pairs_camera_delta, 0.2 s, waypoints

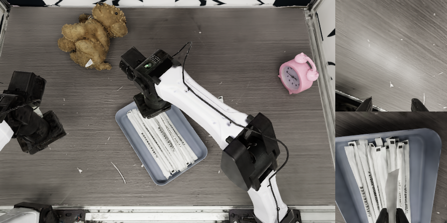R -33 -5 778, -3 32 95, 88 -44 18, 7. L -312 76 735, 0 34 94, 84 -51 19, 40. Camera 843, 0 -32 -95

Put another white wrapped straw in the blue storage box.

R: position x=-22 y=+18 z=+40 rotation rx=-1.1 ry=+0.3 rz=-5.7 grip=-1 | L: position x=+0 y=+0 z=+0 rotation rx=+0.0 ry=-0.1 rz=+0.0 grip=+1
